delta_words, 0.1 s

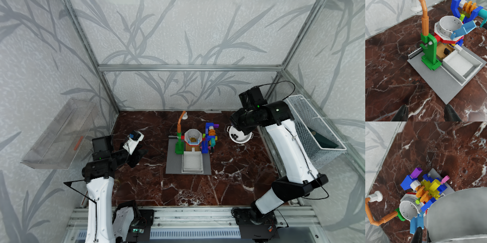R 244 551 439, -14 87 48, 58 46 -67, 7. L -184 616 346, 55 54 63, 75 1 -66, 37. Camera 894, 0 77 64, 100 0 0

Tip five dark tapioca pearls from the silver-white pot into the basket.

R left 39 up 31 away 33 tipaway 7 cw 6 tipleft 10 close 7 L tipaway 0 open 1
